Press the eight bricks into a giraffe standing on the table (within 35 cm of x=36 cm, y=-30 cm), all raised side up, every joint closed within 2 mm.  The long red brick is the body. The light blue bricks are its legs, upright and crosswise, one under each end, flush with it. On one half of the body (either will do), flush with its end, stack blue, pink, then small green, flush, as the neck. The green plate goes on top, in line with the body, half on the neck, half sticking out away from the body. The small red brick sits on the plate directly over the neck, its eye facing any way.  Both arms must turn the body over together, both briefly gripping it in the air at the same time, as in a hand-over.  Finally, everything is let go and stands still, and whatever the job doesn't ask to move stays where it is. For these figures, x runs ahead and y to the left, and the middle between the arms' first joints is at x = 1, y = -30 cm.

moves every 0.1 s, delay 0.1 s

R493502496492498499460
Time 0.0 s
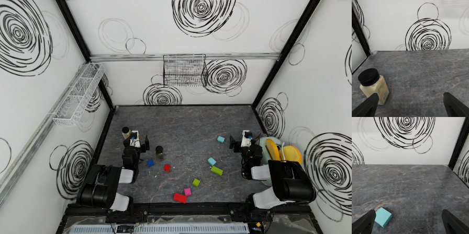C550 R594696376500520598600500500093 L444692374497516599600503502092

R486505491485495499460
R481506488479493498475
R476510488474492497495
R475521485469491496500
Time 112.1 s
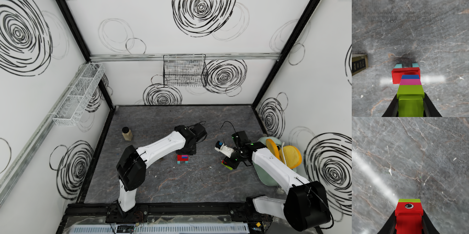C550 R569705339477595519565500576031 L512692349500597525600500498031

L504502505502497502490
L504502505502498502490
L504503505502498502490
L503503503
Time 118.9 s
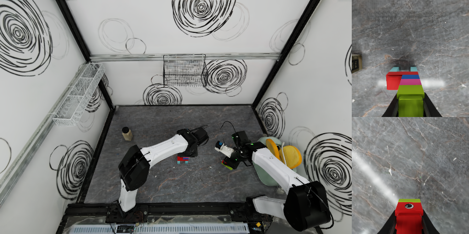C550 R569705339477595519565500576031 L514697349498596528600501503031

L489543480484501510490
L492531485489500508490
L495520491493500505490
L498508497497500502490
L502497501501500499490
L502498501
L501498500
hold
hold
L500499500500500500519
L500499500500500500519
L500500500500500500518
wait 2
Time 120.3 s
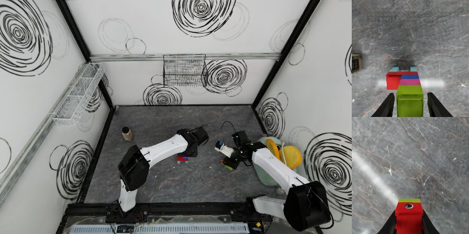C550 R569705339477595519565500576031 L514697349499596528600501503049

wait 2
L500486500
L500471500
R494488501500495500490 L484461505500494500500
R487476502500491500490 L467461508500489500500
R476471506500487500490 L451477508499485502500
R466474507499484500490 L447488508498484502500
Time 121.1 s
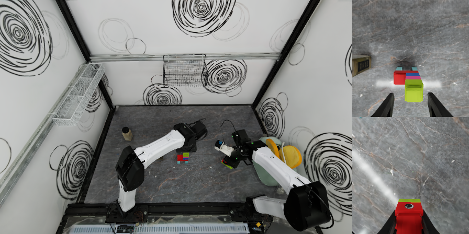C550 R567699340476595520561499579031 L507685352498595530599499510049

R462483504497483499490 L450498506498485502500
R472490500496488499490 L464505502497489503500
R471491502497488499490 L466506504498489502500
R467490503498487500490 L466505506499488501500
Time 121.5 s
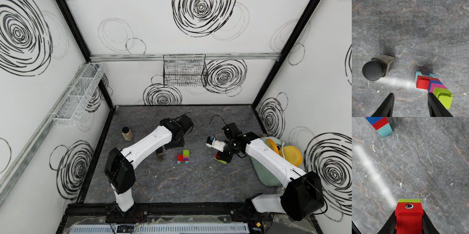C550 R557695342474595516549499587031 L495684354493596529598500522049

R459489506498484500490 L458504508500486500500
R468492505499487500490 L468501508500488500500
R468492505498487500490 L469501508501489500500
R466491504498487500490 L468503509500489500500
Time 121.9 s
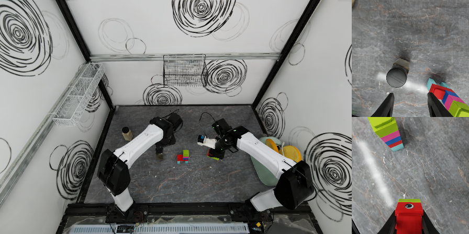C550 R547692345473595512537499593031 L482684357489596527594501534049

R458489506498484500490 L460504509500487500500
R466492503498487500490 L468503508500489500500
R467492502497487500490 L472502507501491500500
R466492502497486499490 L473503508500491500500
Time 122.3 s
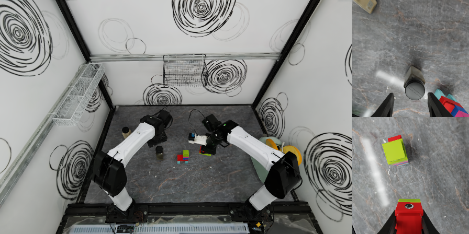C550 R535689348471595508525499597031 L471685360485596525589501546049

R461490503497484500490 L469504508500490500500
R470494500497487500490 L476503507500493500500
R477497497496489499490 L482503505500495500500
R481498496496490499490 L487502504500497500500
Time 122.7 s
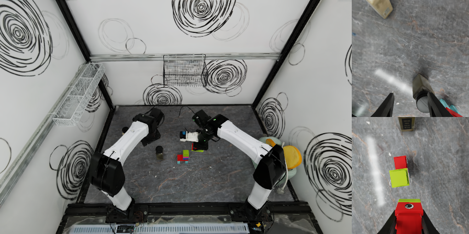C550 R525686351470595505512499599031 L462685362483595524583501555049

R479498497497490499490 L487503504500497500500
R480499496497491499490 L488504503499497500500
R483500495497492499490 L491503503
R489501495497494499490 L495503502500499500500
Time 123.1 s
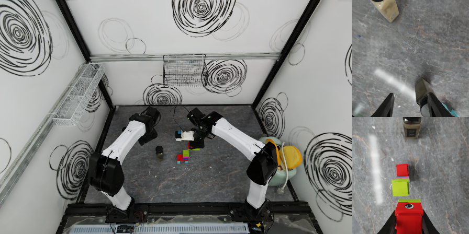C550 R519684352471596502505499600031 L457685363482595524581501559049

R491504494497495499490 L498503501
R491506494497495499490 L500503501
R489507494497495500490 L500502501
R487508494497495500490 L500502501
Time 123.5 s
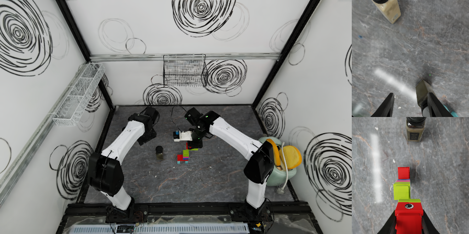C550 R517684352471596501502500600031 L456685363482595524580501559049

R488507495497496500490 L500502501
R490505496498496500490 L500502500
R492504497498497500490 L500502500
R494503497498497501490 L500502500
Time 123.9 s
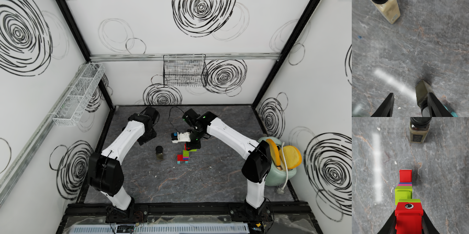C550 R516686351472596499499501600031 L456685364482595524581501559049

R494502497
R494503497
R494503497
R495502498
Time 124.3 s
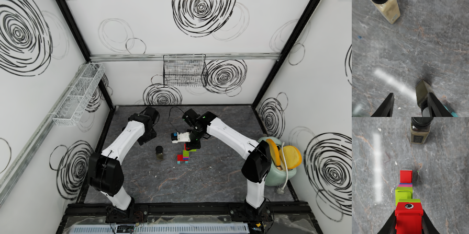C550 R515686351471596499498501600031 L456685364482595524581500559049

R497501498
R499500498
hold
hold
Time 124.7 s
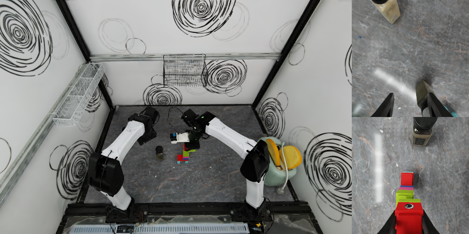C550 R514686350471596497497502600031 L456685364482595524581500559049

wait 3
R500501499501501499490
R500502498
R500503496
R501505497501503499490
R502507497502503499490
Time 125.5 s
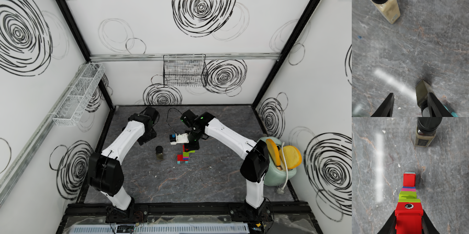C550 R513687349471596496495503600031 L456685364482595524581501559049

R502506498503504500490
R501501500504504500490
R501496502504503501490
R502496503504503500490
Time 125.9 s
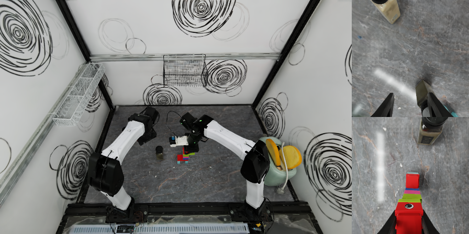C550 R513690347472596495496504600031 L456685364482595524581501559049

R503496503503503500490
R503496503503503500490
R503496503503503501490
R503496502503502501490
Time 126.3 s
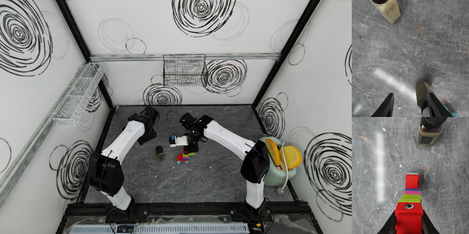C550 R513690347472596496497503600031 L456686364482595524581501559049

R503496502
R501496502
R500498502
hold
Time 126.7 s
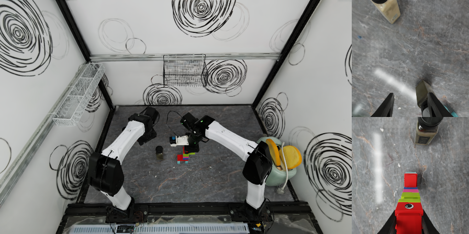C550 R514689348472596499499501600031 L456686364482595524581501559049

hold
hold
R502501501
R503501502
R503501502
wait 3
R500505500499500499490
R500509500498500498490
R499510500
R499511500498500498490
R501515500497500497490
R503518499497500495490
R507527497495500492490
R510536497493500489490
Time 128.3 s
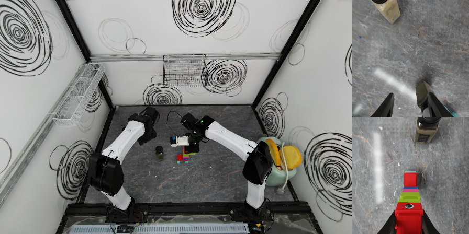C550 R514690348472596499499501600031 L456686364482595524581501559049

R514543495492500486490
R518551493490500483490
R518551492490500483490
R518550492490500483490
R518550492490500483490
R518550492490500483490
R513538494492500488490
R508526496495500492490
R503514498497500497490
R498503499499500501490
R498503500
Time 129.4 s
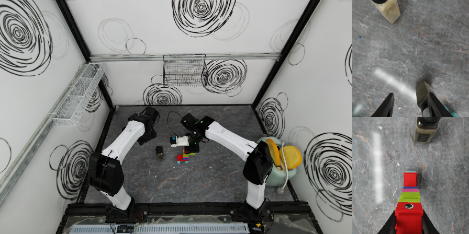C550 R514690348472596499499501600031 L456686364482595524581501559049

R498504500
R499504500
R499504500
R499504499
R499504500
R499504499
R499504499
R499504499
R499504499
R499504499
R499504499
R500504499
R500504500
R500503500
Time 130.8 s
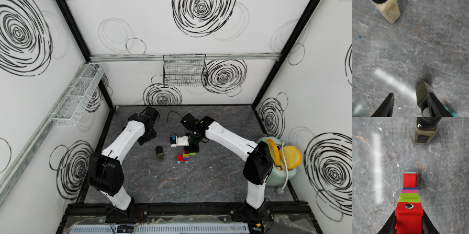C550 R514690348471596499499501600031 L456686364482595524581501559049

R500503499
R500503499
R501503500
R501503500
R501503500
R500503500
R501503500
R501504500
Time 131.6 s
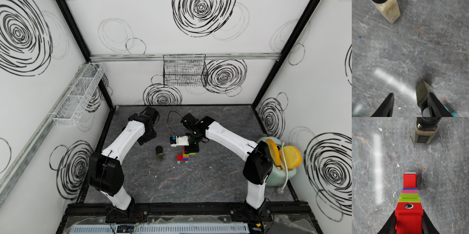C550 R514690348471596499499501600031 L456686364482595524581501559049

R501505500
R501507500499500499490
R501508500
R502512500498500497490
R504517499497500495490
R510528497496500491490
R516536495494500487490
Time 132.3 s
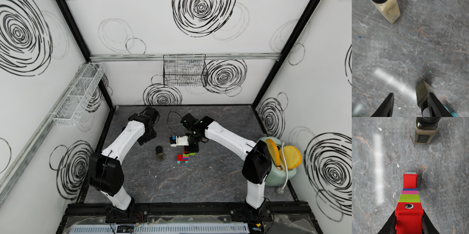C550 R514691348471596498499502600031 L456686364482595524581501559049

R521546492492500483490
R526555490490500479490
R525554489490500480490
R525552489491500481490
R525548490492500482490
R524548490492500482490
R518535492494500487490
R512521495497500492490
R506510497499500496490
R500498499502500501490
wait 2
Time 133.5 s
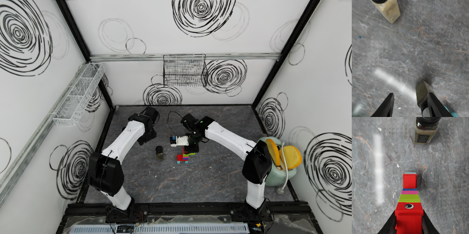C550 R514691348471596498500502600031 L456686364482595524581501559049

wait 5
R502501499
R502501499501500499519
R502501499501500499519
R501501499501500500517
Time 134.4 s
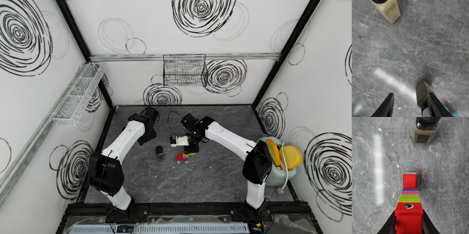C550 R514693348471596497500503600048 L456686364482595524581501559049

R500496501
R499492502503500501500
R499491502503500501500
R498477502503500502500
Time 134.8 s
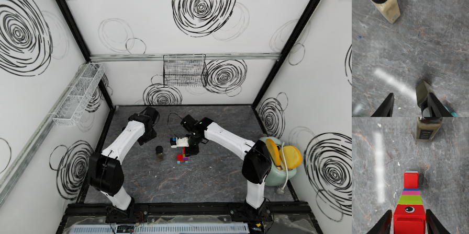C550 R514694348472596497500504600048 L456686364482595524581501559049

R498464502502500502500
R497454501502500503500
R499455499
R504475495
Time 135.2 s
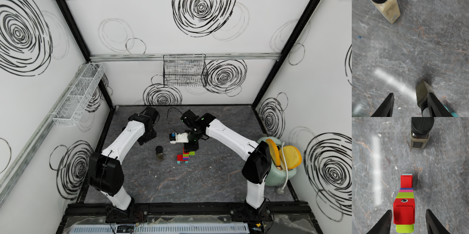C550 R512684350469595501500499600048 L456686364482595524581501559049

R506490493496499497500
R506503493495499496500
R504504495496500497500
R501502498
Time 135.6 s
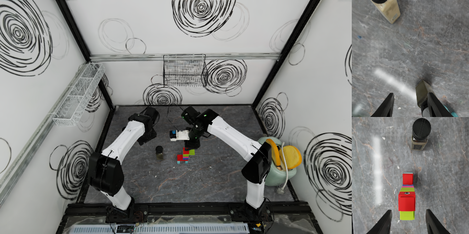C550 R513679349470595500500500600048 L456686364482595524581501559049

hold
hold
hold
hold
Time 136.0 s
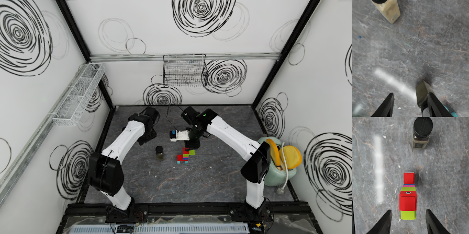C550 R513679349470596499500501600048 L456686364482595524581501559049

hold
hold
hold
hold
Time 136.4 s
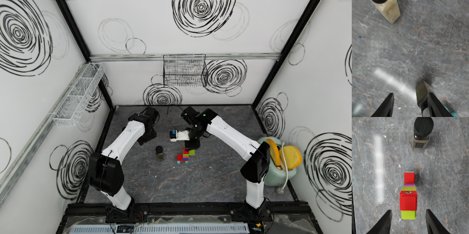C550 R514679349471596499500501600048 L456686364482595524581501559049

hold
hold
hold
hold
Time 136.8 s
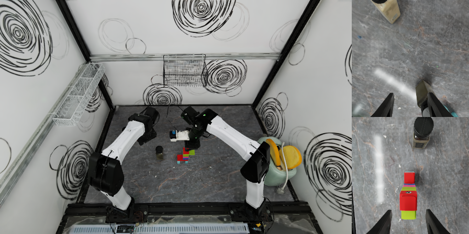C550 R514679349471596499500501600048 L456686364482595524581501559049

hold
hold
hold
hold
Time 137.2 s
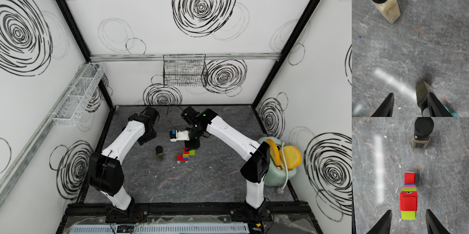C550 R513679349470596498500502600048 L456686364482595524581501559049

hold
hold
hold
hold
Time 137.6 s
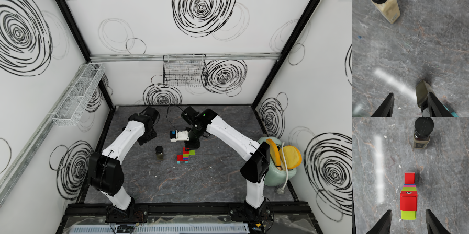C550 R513679349470596498500502600048 L456686364482595524581501559049

done
